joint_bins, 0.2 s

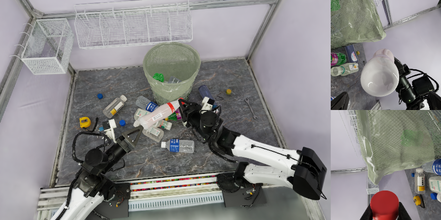R joints 50 64 36 19 21 95, 288 -54 265, 87 48 -13, -14 -2 -99, 29. L joints -37 17 16 5 11 -70, 180 122 272, 66 -75 6, -30 -19 93, 92. Camera -110 32 940, 48 -2 -87, -9 -100 -2

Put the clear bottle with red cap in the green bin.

128 128 128 128 128 128 0 128 128 128 128 128 128 253
